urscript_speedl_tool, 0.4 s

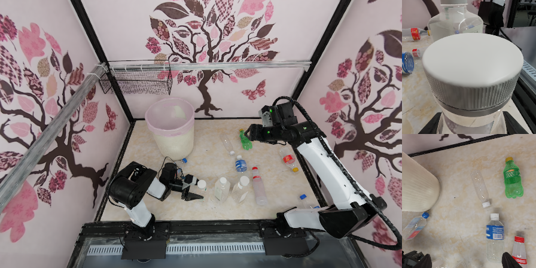R 227 549 469, -33 75 58, 93 34 10, 68. L -7 775 308, 97 17 -16, -16 0 -99, 56. Camera 868, -1 75 66, 100 1 0

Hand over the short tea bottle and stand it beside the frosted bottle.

speedl(in_tool([0.000, 0.000, 0.000, 0.00, 0.00, 0.00]), a=5) # right
rq_move(59) # right
speedl(in_tool([-0.027, 0.004, 0.003, 0.01, -0.01, -0.04]), a=5) # left
rq_move(109) # left
